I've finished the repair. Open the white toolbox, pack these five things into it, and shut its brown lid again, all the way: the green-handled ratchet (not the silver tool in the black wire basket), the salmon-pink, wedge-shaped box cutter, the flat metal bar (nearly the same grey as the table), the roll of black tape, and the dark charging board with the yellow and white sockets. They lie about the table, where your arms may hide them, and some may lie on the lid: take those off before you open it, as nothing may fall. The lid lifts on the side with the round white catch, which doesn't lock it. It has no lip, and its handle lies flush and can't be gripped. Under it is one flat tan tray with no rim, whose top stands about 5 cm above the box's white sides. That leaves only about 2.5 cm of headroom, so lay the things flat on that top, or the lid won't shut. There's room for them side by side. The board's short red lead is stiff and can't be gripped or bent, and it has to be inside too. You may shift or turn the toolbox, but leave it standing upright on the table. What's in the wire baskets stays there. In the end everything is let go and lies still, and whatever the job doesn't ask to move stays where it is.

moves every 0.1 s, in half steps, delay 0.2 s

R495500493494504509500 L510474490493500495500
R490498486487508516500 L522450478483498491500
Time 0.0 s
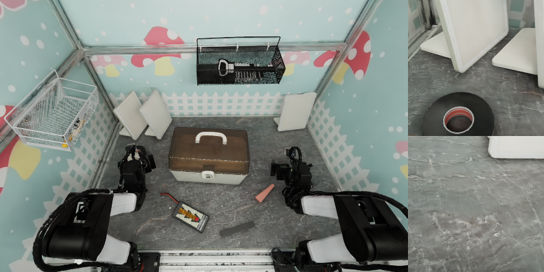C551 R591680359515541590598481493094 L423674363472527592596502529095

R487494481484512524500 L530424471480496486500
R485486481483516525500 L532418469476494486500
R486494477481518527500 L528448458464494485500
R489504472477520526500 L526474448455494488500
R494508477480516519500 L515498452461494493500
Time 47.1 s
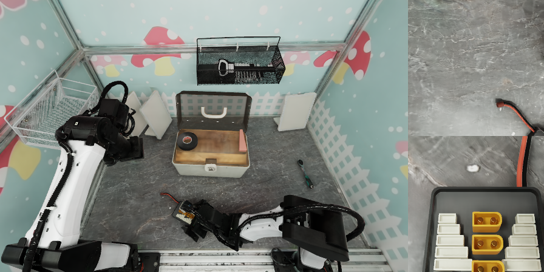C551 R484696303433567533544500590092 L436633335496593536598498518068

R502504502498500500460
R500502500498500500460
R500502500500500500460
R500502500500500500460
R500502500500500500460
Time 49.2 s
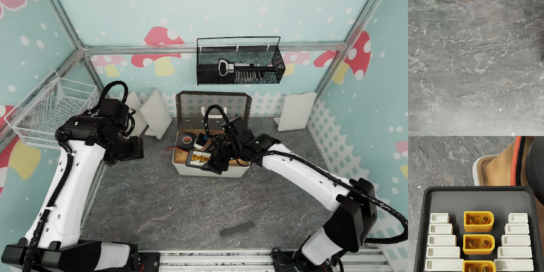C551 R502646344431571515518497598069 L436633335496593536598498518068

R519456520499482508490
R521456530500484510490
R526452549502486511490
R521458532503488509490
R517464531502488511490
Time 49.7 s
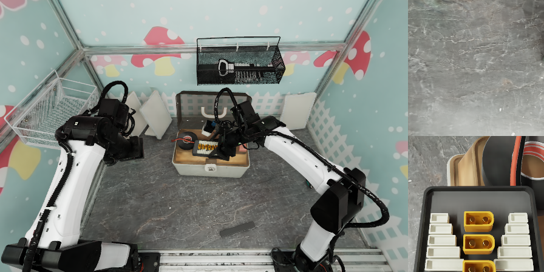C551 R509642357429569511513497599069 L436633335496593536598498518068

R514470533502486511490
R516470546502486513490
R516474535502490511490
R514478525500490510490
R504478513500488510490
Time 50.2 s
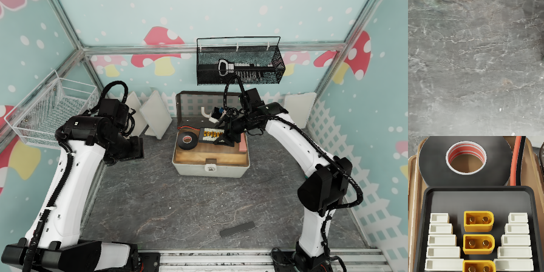C551 R513641369427567512512495599069 L436633335496593536598498518068

R498476514502488511490
R500480510500490510490
R501480506501492508490
R500478502501492508490
R498476500501492508490
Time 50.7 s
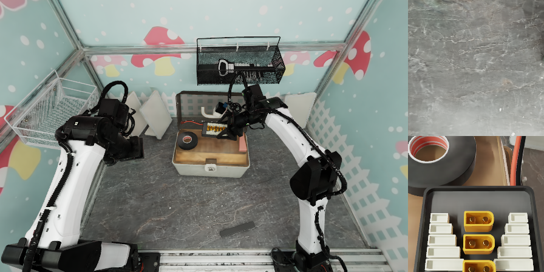C551 R515643376425565511510495599069 L436633335496593536598498518068

R498476498501492508490
R498476498501492508490
R498476500501492508490
R497476493499494508490
R494476487499494508490
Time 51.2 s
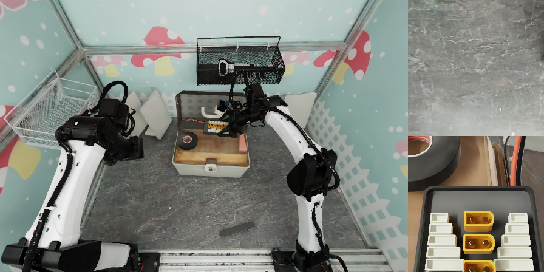C551 R516643379425565511509493599069 L436633335496593536598498518068

R493476483499494508490
R493474481499494508490
R493476483499494508490
R493476483499494508490
R495478483499494506490
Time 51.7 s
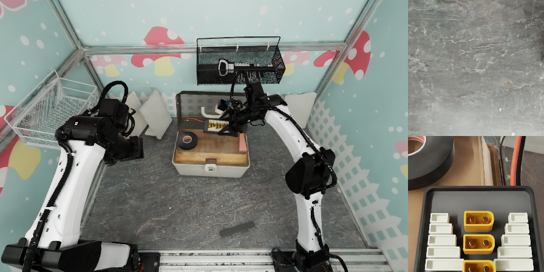C551 R516643379423564510508494599069 L436633335496593536598498518068

R496480487
R497480491
R499482496
R498488498
R500494498
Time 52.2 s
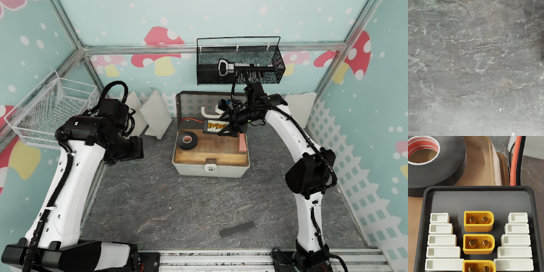C551 R516641378422562508506495600069 L436633335496593536598498518068

R500494498
R500494500
R500494500
R500494500
R500496500
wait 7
R502520500495498495490
R502542500489496492490
R504556501486494489490
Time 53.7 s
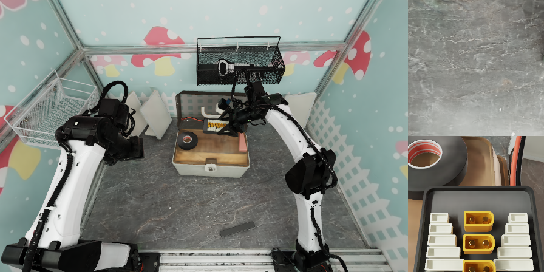C551 R516640377422562508506495600069 L436633335496593536598498518068

R506582503480494486490
R505596505478496488490
R506592503480498488490
R506572503483500491490
R506562503487502492490
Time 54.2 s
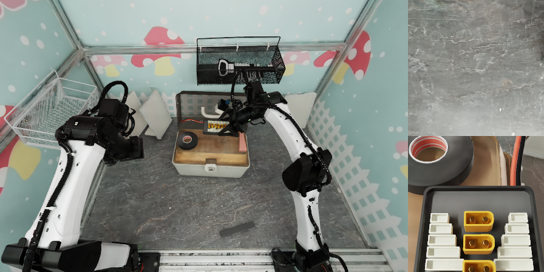C551 R516642377423564504502496600069 L436633335496593536598498518068

R503558505487502494490
R503554505487502494490
R503542507491502494490
R503540507491502494490
R503540507491502494514
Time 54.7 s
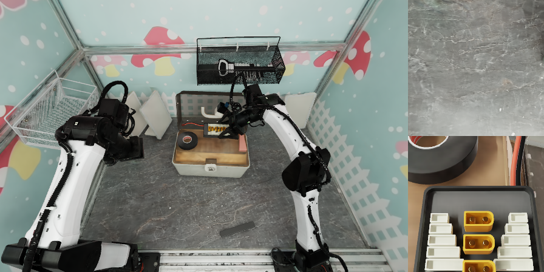C551 R516645377424565503502498600069 L436633335496593536598498518068

R503536507492500497510
R501528504494500497509
R502518502
R504510501
R502506500
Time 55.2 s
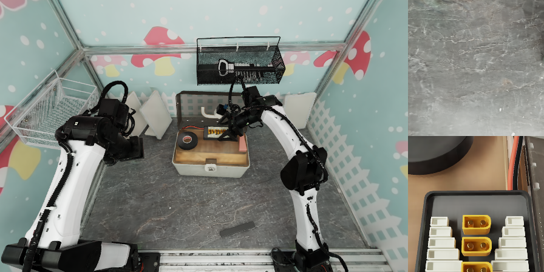C551 R516649378425566501502501600079 L436633335496593536598498518068

R502476500504504503500
R504446501509506508500
R519424493511512506500
R535402484511518504500
R560406472510526500500
R577418469507530495500
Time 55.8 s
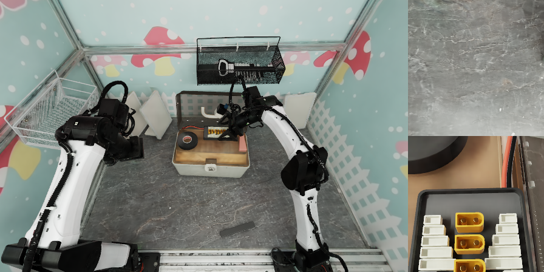C551 R518647378425566503506501600079 L436633335496593536598498518068

R587444467503534492500
R562462483503526494500
R562480483501526492500
R564488481501526492500
R580492472500532490500
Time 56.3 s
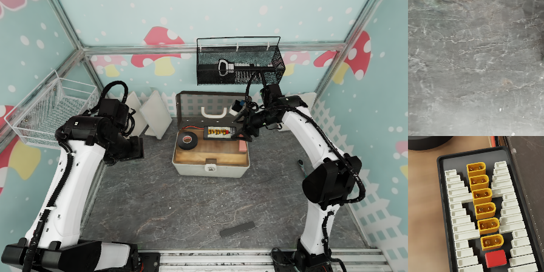C551 R533641372430570516524502597079 L436633335496593536598498518068

R562476481505526495500
R562474483507526495500
R562482483507528495500
R578498475501534492500
R562488485503526492500
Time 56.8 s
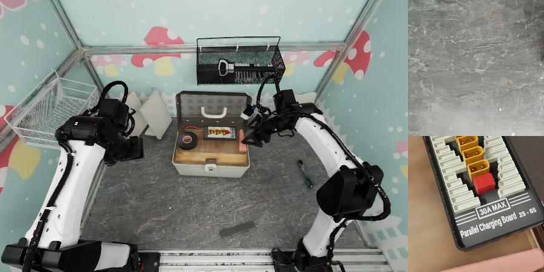C551 R545644367436574523538504592079 L436633335496593536598498518068

R559486486505526493500
R562494483505528495500
R578506473503534494500
R560492484505528495500
R559490488507528495500
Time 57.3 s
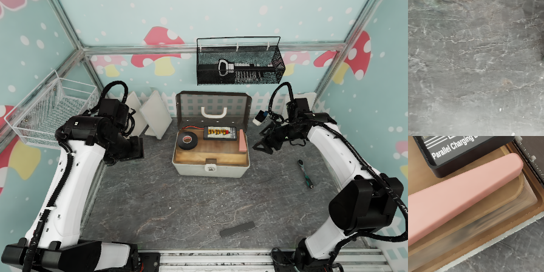C551 R559649362445578530554507584079 L436633335496593536598498518068

R561496488507528493500
R575510477505534495500
R559498486507528495500
R557498488507526495492
R559500490507528493492
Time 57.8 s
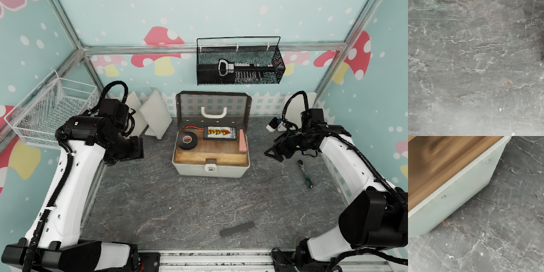C551 R572654358454581537569507572079 L436633335496593536598498518068

R573514480505534495495
R559502488507528495500
R559502490509526495492
R560504492509528494492
R574516485507534493500
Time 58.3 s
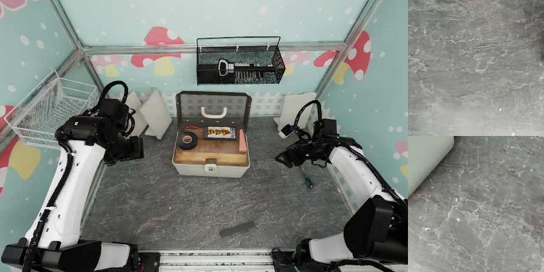C551 R582660355462582542580506560068 L436633335496593536598498518068

R557504490507528493500
R558504492507526493493
R562506493509528494493
R576518485507534495500
R559510490507526495500
